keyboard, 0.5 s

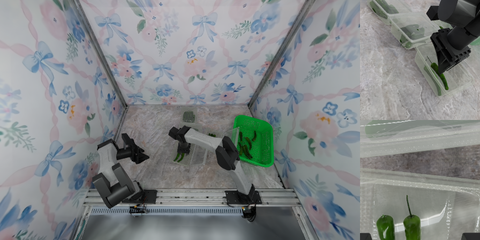R 21 855 372, 8 99 15, 98 -4 -20, 29. L -219 758 331, 80 41 44, 59 -39 -71, 74. Camera 886, 0 78 62, 100 1 0

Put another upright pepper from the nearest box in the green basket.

R> d1 f11 w2 x3
